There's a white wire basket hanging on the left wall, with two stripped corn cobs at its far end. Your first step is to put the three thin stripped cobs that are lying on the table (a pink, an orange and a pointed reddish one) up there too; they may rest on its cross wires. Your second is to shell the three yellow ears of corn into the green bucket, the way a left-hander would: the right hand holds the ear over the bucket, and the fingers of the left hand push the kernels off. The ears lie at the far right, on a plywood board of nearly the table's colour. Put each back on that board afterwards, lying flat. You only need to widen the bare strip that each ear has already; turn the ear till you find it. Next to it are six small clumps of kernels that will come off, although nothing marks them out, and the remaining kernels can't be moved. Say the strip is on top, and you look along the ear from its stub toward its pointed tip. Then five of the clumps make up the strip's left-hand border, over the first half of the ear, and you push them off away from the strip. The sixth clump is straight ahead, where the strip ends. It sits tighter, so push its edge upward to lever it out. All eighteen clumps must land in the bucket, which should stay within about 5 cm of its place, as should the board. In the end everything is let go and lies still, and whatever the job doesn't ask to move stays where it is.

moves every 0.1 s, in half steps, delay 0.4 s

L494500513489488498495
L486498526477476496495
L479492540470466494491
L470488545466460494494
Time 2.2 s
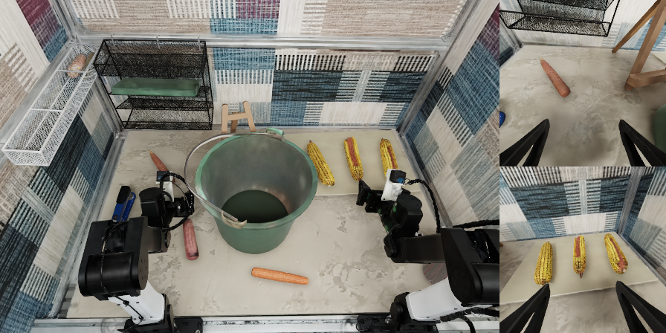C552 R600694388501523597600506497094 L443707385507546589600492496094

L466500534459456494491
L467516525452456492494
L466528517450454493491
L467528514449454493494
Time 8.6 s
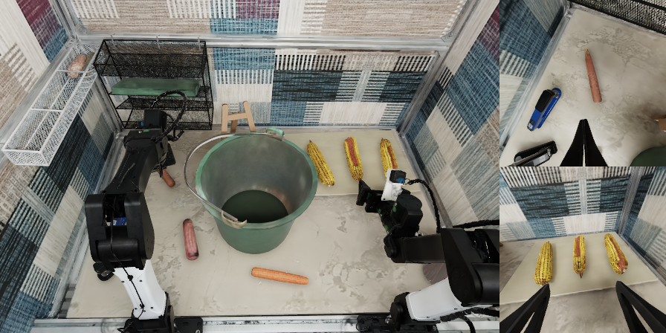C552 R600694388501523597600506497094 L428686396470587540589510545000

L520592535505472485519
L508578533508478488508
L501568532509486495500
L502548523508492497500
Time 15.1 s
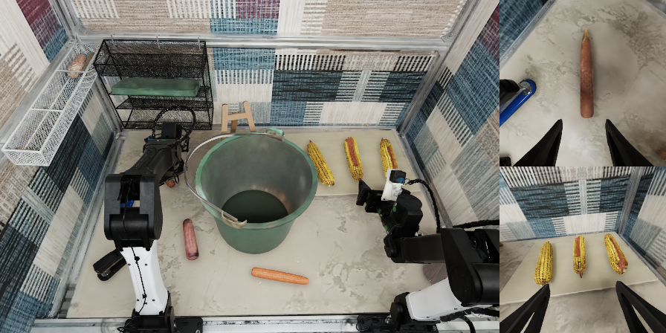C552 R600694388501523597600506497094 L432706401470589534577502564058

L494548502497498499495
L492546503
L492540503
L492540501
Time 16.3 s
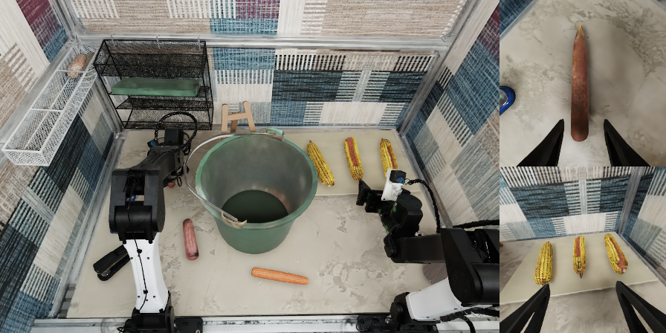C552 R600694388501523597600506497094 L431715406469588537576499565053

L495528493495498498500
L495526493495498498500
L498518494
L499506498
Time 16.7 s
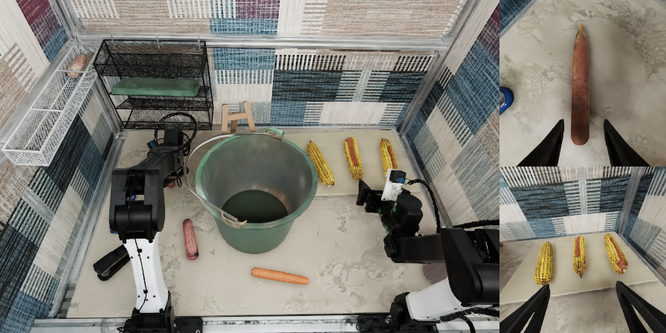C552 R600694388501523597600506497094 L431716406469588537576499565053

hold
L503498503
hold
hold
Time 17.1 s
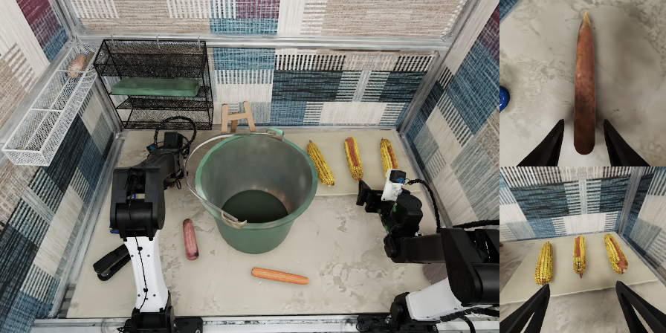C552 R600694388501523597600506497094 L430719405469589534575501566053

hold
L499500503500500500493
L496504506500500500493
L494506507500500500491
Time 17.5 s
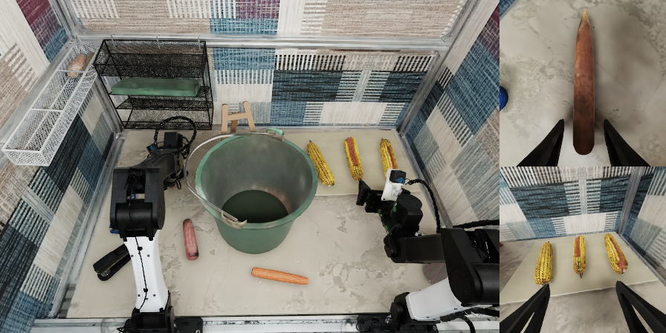C552 R600694388501523597600506497094 L430719405470589535576500565053

L491508510500500500495
L493502511500500500492
L496496512503502501494
L499492513
L498492511
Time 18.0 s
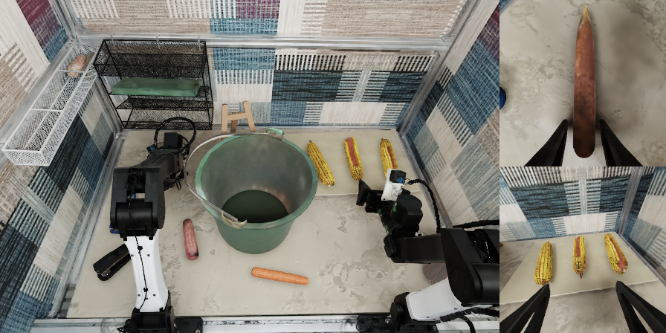C552 R600694388501523597600506497094 L430720405470589534576500566044

L499492509
L499492509
L499492509502502499465
L498494507502500499465
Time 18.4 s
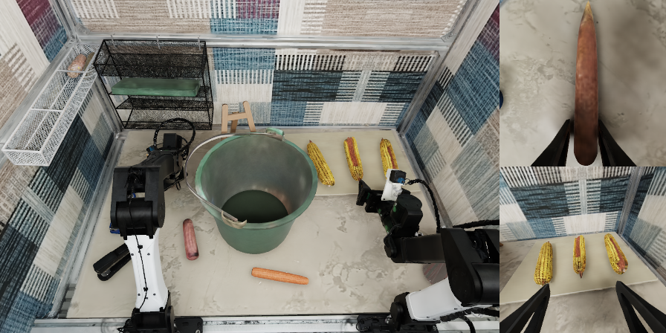C552 R600694388501523597600506497094 L429722405470589534575500566036

L497496503500500500474
L498500501500500500475
L500500500500500500475
hold
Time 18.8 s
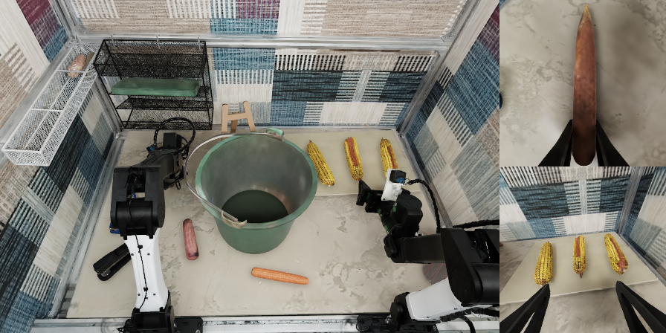C552 R600694388501523597600506497094 L429721406470589535576500566027

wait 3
L500492500
L500488500
L500472500
L499460498
L501448497
L500442496
L500444496
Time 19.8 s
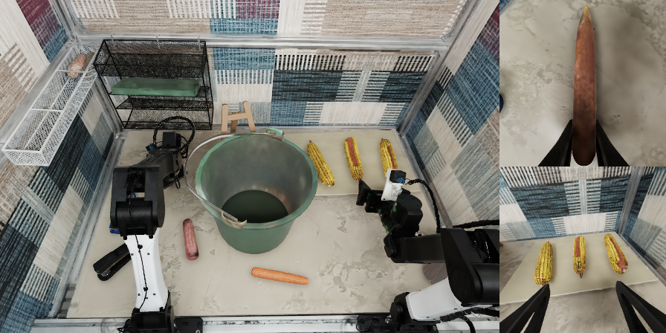C552 R600694388501523597600506497094 L429720407470589535576500565027

L500446494
L500452496
L500458496
L499462498
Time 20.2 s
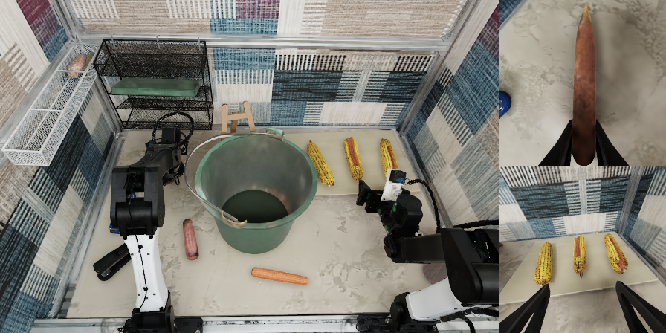C552 R600694388501523597600506497094 L429717407470589533576501565027

L499464498
L500462500507500502490
L500462500507500502490
L500468500
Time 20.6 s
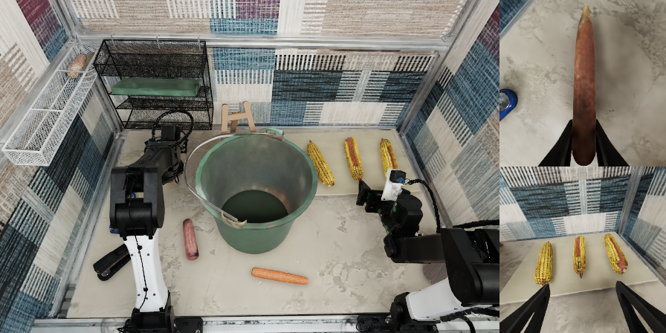C552 R600694388501523597600506497094 L429716407470590532576501565027

L500480500
hold
L500508496
L499508498
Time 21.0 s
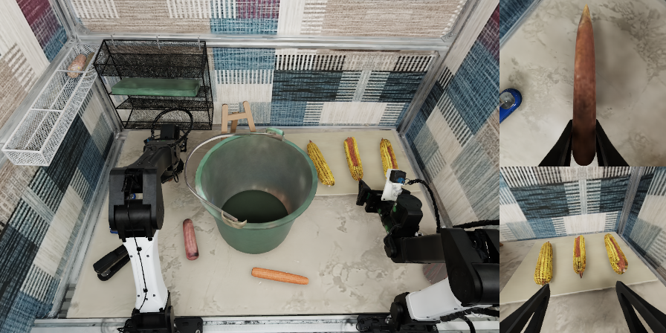C552 R600694388501523597600506497094 L429712407470589534576500565027

L499508498
L499508498
L499508498
L499508498
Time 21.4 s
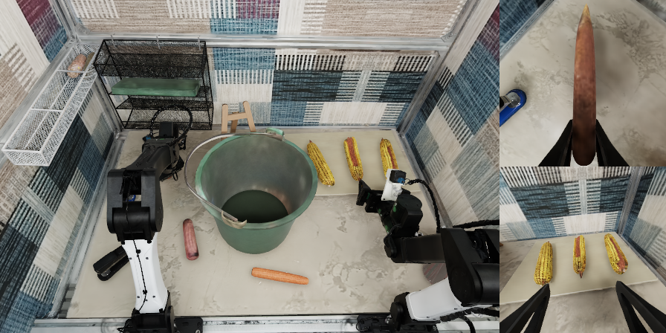C552 R600694388501523597600506497094 L429710407470589536576499565027

L499508498
L499508498
L499506498
L499506498
L500506500
L500506500
L502506499
L502506499
L502506499
L502506499
L500490494498504501490
L499474485499508503490
L497432469499518509490
L494390455501528515490
L492346443505534519490
L489324440510538522490
L486330433509540524490
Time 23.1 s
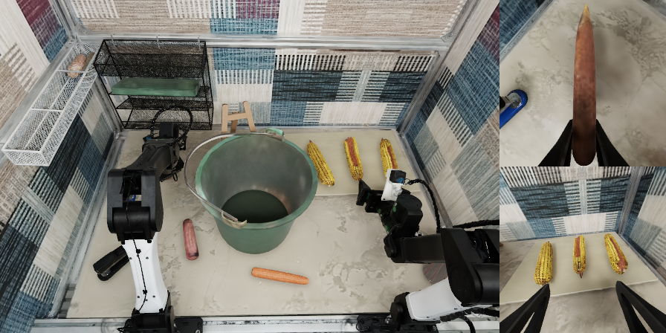C552 R600694388501523597600506497094 L429710406470589534577502564027

L485350425505540526490
L485364420502540527490
L487366419502540529490
L489364419505540530490
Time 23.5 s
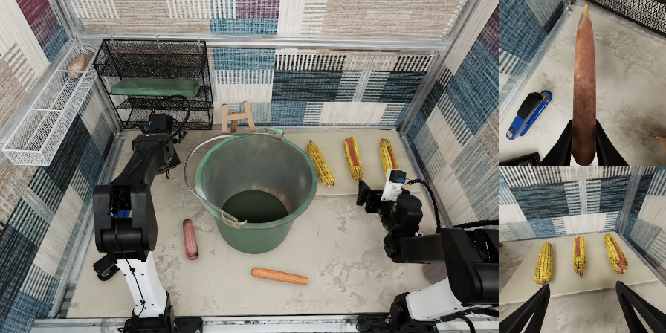C552 R600694388501523597600506497094 L429690399469585543586506550027

L492356420509540531490
L494348421512540532490
L495340423516540532490
L499342422519540534490
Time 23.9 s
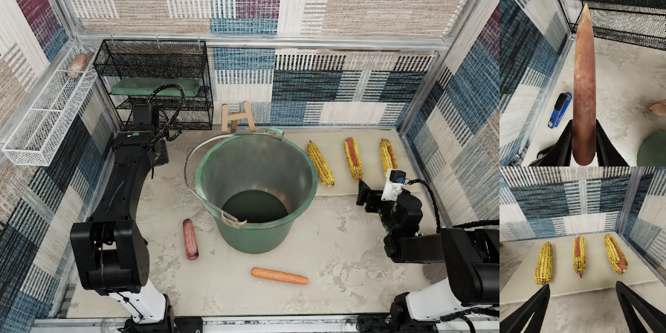C552 R600694388501523597600506497094 L427669389467579551593517533027

L502346418519542534490
L507352416520542535490
L511356419520540535490
L515370424520536535490
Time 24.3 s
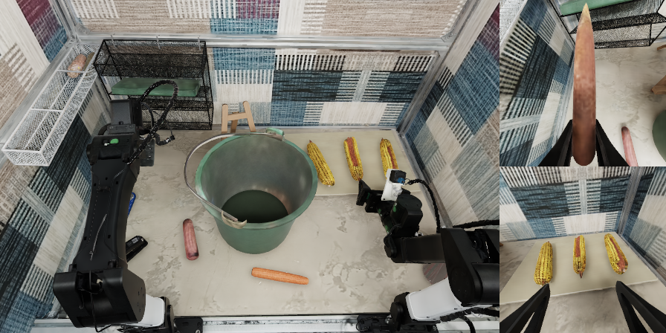C552 R600694388501523597600506497094 L425651379465572560594530519027

L517382430519534534490
L517404442517530528490
L516418451515526524490
L517436466513522517490
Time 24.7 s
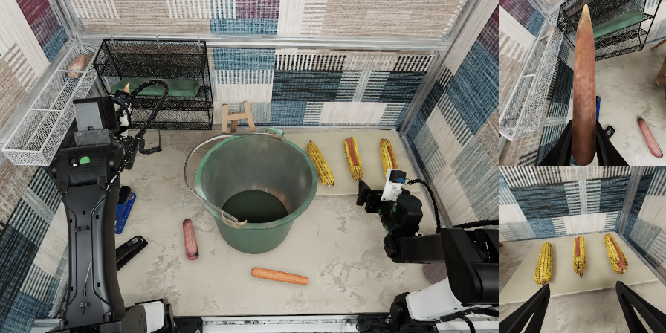C552 R600694388501523597600506497094 L423629367463560571589546507027

L519450476512518510490
L519462482511514507490
L517468487511510502490
L515470488513508501490
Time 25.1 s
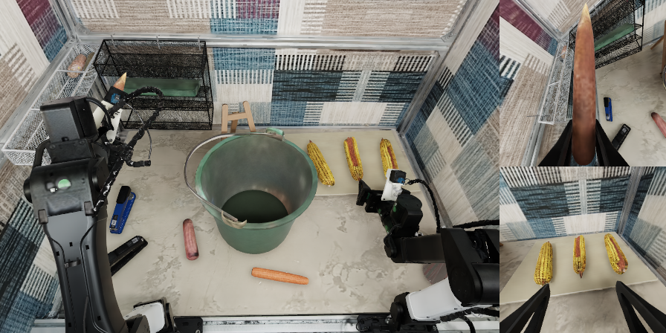C552 R600694388501523597600506497094 L423614357463549579580560500027

L515468490515508499490
L515466490515508499490
L514468491515506499490
L512470491513506500490
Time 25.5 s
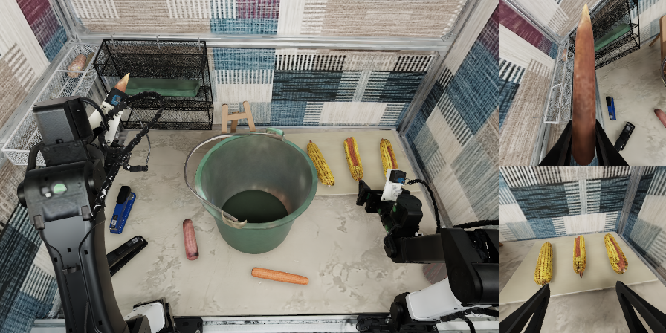C552 R600694388501523597600506497094 L423612356465549580578563496027

L509476495511504500490
L504482500508502499490
L500492504
L498498507
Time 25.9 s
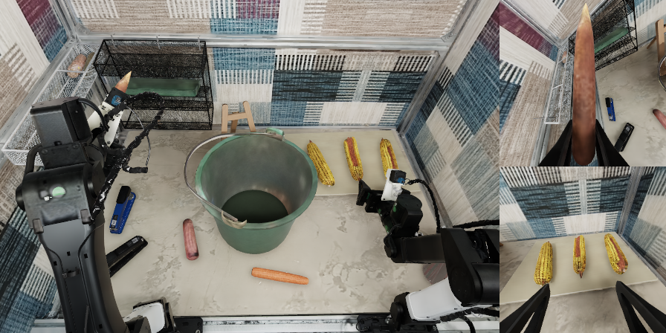C552 R600694388501523597600506497094 L424611355466548581578563496027

L498500505
L498502505
L497504503
L499504503
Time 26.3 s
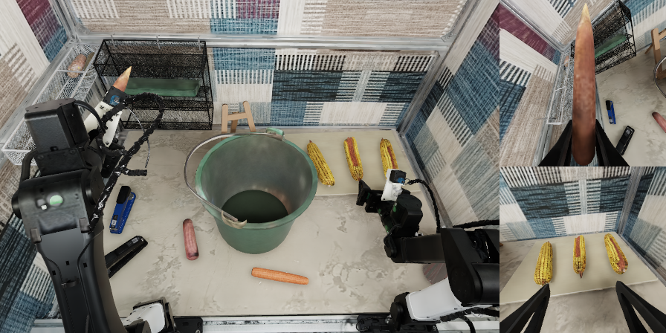C552 R600694388501523597600506497094 L425608354468544584578563497027

L499504503
L499504503
hold
hold
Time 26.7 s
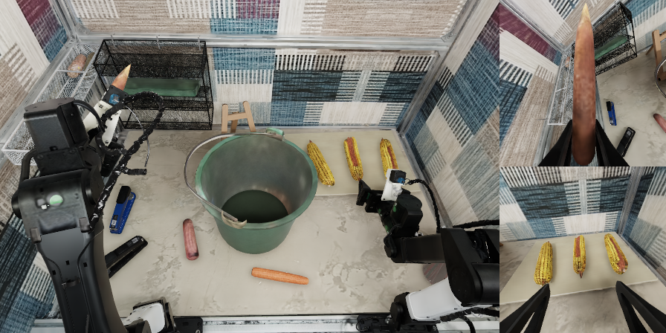C552 R600694388501523597600506497094 L425607354468543584578563498027

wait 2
L473504512493492511490
L448508526489486521490
L425510539484482532490
L413504543483480536490
L412500539485480540490
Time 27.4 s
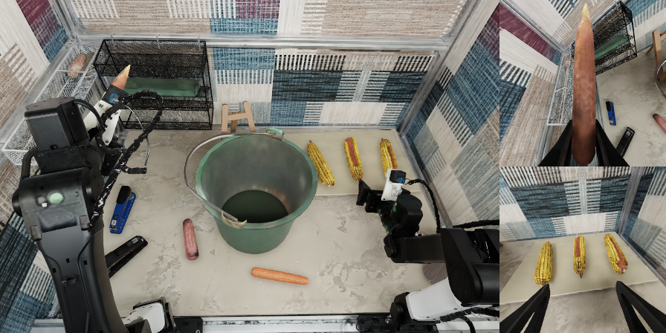C552 R600694388501523597600506497094 L425608355468543584578563498027

L413494536486480542490
L413490535486480543490
L411492537484478544490
L408496539484478542490
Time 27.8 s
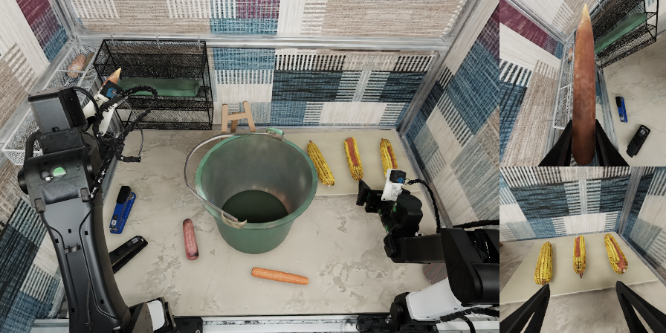C552 R600694388501523597600506497094 L415612362457547577571570497027

L408498539482476543490
L407498537481476541490
L409500538481476541490
L407500537481476541490
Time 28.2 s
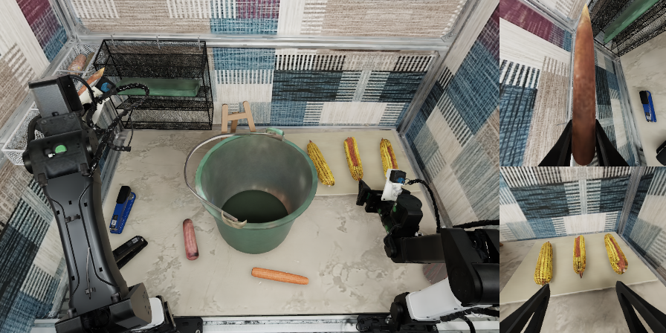C552 R600694388501523597600506497094 L403612369442543569557582497027

L409498536481476541490
L412496533483476540490
L421498529483478536490
L434496522486482531490
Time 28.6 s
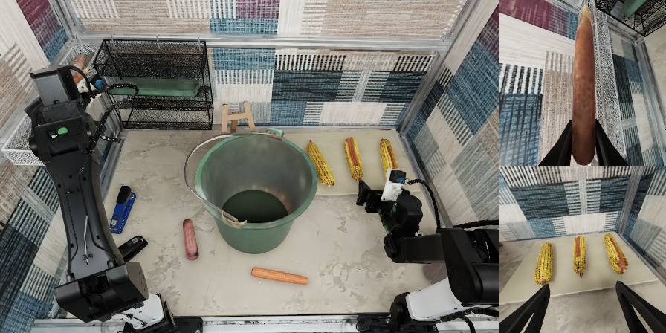C552 R600694388501523597600506497094 L391614375430538561544590495027

L453498517477486524490
L470498516466490517490
L482500515455494510490
L493504511449496506490
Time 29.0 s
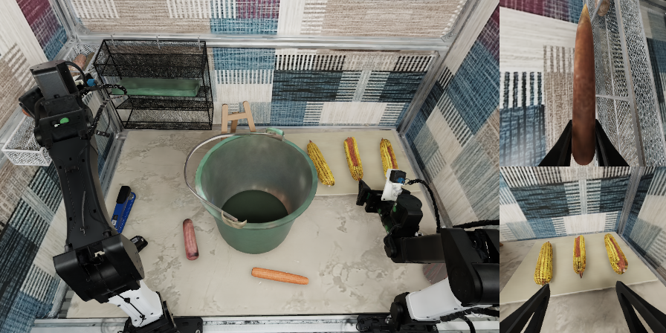C552 R600694388501523597600506497094 L379615382419529551528595491027

L502514499456498503490
L503528497458498501490
L504536499461498498490
L501530504465498498490
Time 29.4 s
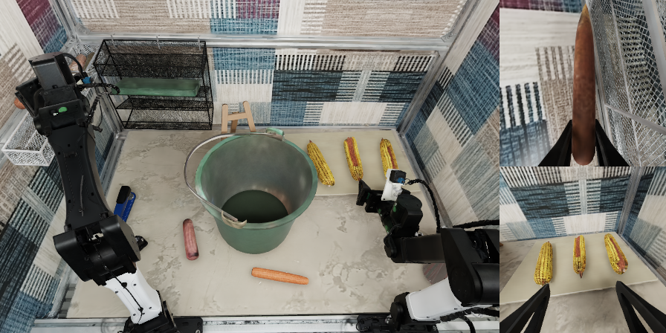C552 R600694388501523597600506497094 L372614387414527543519596480027

L504530505471498498490
L505532502476498498490
L504526500481498501490
L502518499485498501490
